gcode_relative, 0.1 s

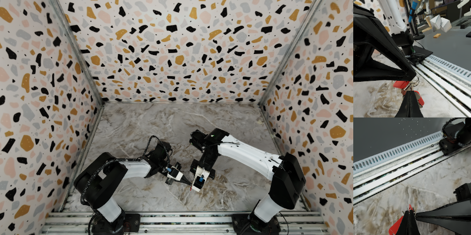R 118 -30 157, -51 38 -77, 46 88 14, 2. L 131 -8 132, -50 -86 -13, -82 51 -26, 2. Camera -121 57 875, 64 -1 -76, 0 -100 2

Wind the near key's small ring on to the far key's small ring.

T1 G91 G1 X0.0 Y0.0 Z0.0 A0.0 B0.0 C0.0 S13.7
T2 G91 G1 X-1.1 Y0.5 Z-1.7 A0.3 B0.4 C-0.1 S0.0
